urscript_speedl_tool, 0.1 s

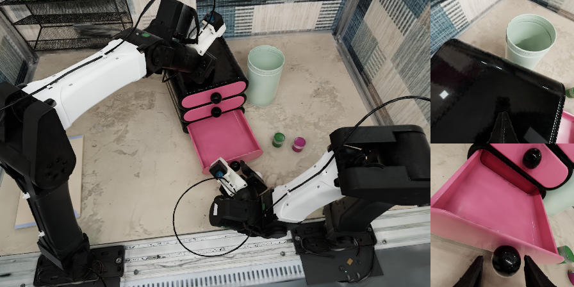R 54 678 319, -18 39 90, 75 -54 38, 48. L -14 513 537, 51 69 52, 70 2 -71, 0. Camera 714, 0 86 51, 100 0 0

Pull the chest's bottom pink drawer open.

speedl(in_tool([-0.005, -0.003, -0.028, 0.00, 0.00, 0.00]), a=5) # right
rq_move(121) # right
speedl(in_tool([0.002, -0.003, 0.001, 0.00, 0.00, 0.00]), a=5) # left
rq_move(255) # left
